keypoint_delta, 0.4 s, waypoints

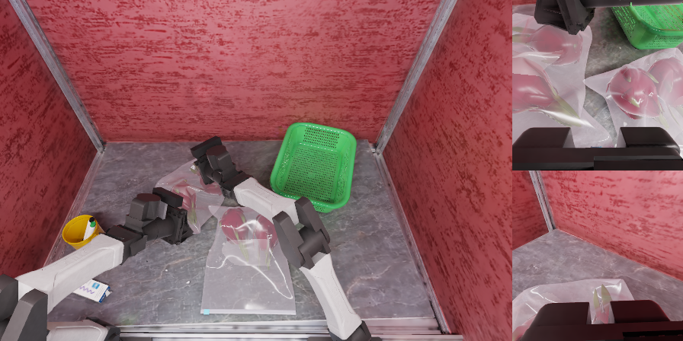R -173 776 639, -59 38 72, 78 1 63, 0. L -198 806 418, 53 63 57, 82 -22 -53, 11. Camera 886, 1 77 64, 100 -1 0

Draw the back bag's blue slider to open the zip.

R503523496504514496505514496 L513500491490505507508500494
